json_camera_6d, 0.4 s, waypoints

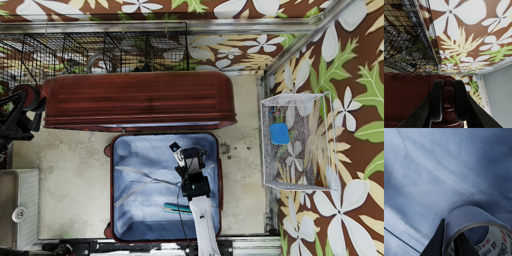R -27 128 879, -23 -25 94, 81 -59 4, 13. L -350 -61 457, 64 -77 7, 0 -9 -100, 46. Camera 933, 0 -7 -100
{"right": {"position": [-0.027, 0.128, 0.879], "rotation": [-0.546, -0.769, -0.333, 0.806, -0.591, 0.042], "gripper": 0.013}, "left": {"position": [-0.350, -0.061, 0.457], "rotation": [-0.771, -0.634, 0.063, -0.004, -0.094, -0.996], "gripper": 0.046}}

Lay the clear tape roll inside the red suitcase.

{"right": {"position": [-0.028, 0.129, 0.880], "rotation": [-0.546, -0.769, -0.332, 0.805, -0.592, 0.047], "gripper": 0.012}, "left": {"position": [-0.364, -0.064, 0.454], "rotation": [-0.798, -0.600, 0.060, -0.003, -0.095, -0.996], "gripper": 0.001}}
